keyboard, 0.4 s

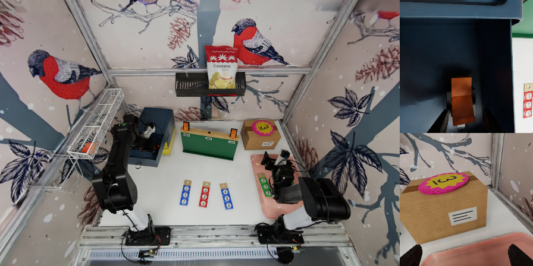R 409 772 482, 19 15 97, 97 9 -21, 96. L -248 703 482, 31 91 28, 94 -25 -22, 35. Camera 899, -1 77 64, 100 1 0

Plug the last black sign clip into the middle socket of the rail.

L> d1 r1 x20
